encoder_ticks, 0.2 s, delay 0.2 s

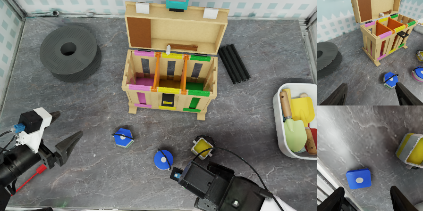R joints 61 74 45 -58 8 -11, 122 -137 68, 14 -1 -99, 93 -33 14, 72. L joints 10 38 32 -28 42 25, 246 233 205, 73 -55 -41, -61 -79 -1, 72. Camera 122 1 729, 33 2 -94, 3 -100 -1
2738,2890,2565,1386,2135,1923,72,2163,2481,2414,1732,2528,2335,72

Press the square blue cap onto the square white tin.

2695,2877,2541,1363,2059,1838,73,2163,2481,2414,1732,2528,2335,72
